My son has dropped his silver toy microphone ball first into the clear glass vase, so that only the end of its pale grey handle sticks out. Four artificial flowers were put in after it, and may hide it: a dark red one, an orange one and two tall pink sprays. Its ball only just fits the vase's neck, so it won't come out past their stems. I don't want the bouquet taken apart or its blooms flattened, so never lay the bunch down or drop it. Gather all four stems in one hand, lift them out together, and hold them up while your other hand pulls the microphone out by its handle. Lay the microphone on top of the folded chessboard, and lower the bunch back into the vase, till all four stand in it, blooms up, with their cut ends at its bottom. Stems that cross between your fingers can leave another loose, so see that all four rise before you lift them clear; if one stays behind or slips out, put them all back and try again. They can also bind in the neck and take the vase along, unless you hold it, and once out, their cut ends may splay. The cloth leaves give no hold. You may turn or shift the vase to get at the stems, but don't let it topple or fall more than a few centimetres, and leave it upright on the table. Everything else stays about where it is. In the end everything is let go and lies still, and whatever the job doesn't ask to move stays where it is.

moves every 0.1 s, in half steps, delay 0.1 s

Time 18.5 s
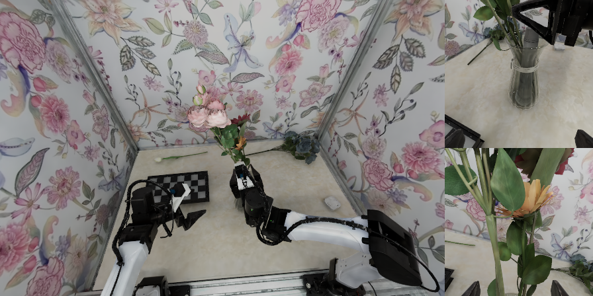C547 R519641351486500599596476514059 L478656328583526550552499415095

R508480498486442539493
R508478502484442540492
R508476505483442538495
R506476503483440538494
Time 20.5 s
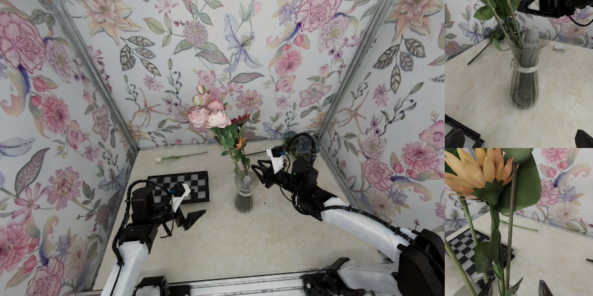C547 R532645359430515570571519567039 L478656328583527550552499415095

R500458493511496510500
R500466496509498507500
R501478497505498504500
R500492500
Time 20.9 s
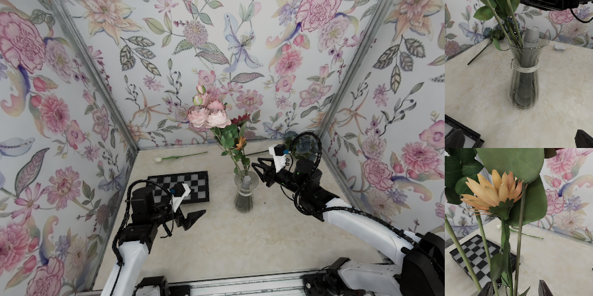C547 R531641358428509569569520570039 L478656328583526550552499415095

R501496502
hold
hold
hold
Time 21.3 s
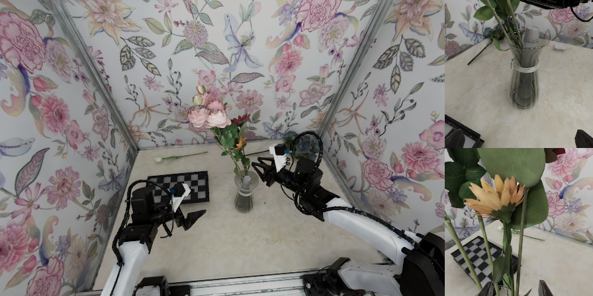C547 R531640358427508568568520570039 L478656328583526550552499415095

hold
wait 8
R500504500500492500500
R500504500501484502500
R497506499500470504511
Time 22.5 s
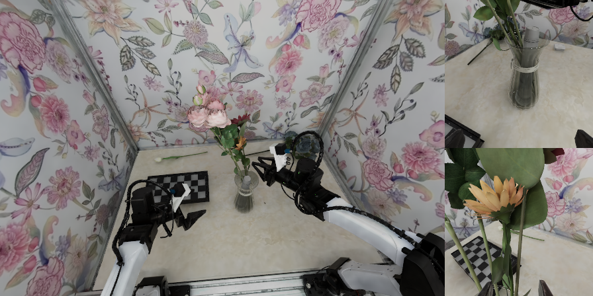C547 R532640358427508568568521571039 L478656328583526550552499415095

R491508496500458504511
R487510494499450505515
R483506487500444507509
R482504481502442508513
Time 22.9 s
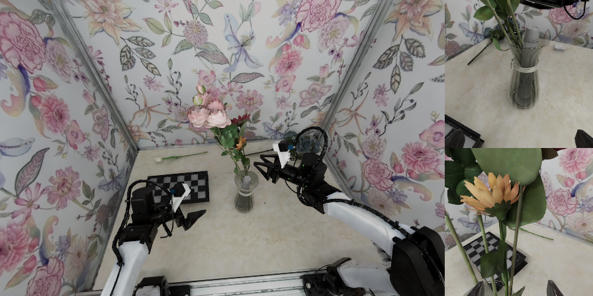C547 R534641360418508556556523579056 L478656328583526550552499415095

R481504479502440508509
R484506477502440508513
R487506478501440509509
R489508477500444507512
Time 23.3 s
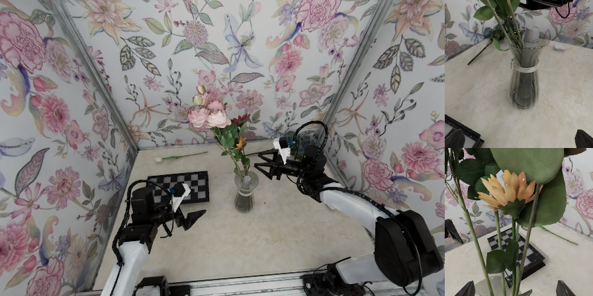C547 R533641361406504534534525591072 L478656328583526550552499415095

R491508477500446507508
R492508479500458504506
R495510480499468503500
R495510484498478501500
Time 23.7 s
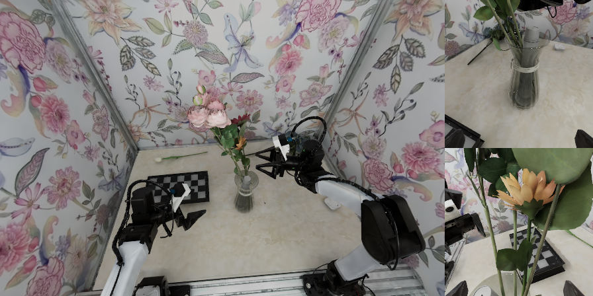C547 R533641360401500513512525596082 L478656328583526550552499415095

R497512490498486501500
R498516497497492499500
R497518499495496499500
R498518501495498499500
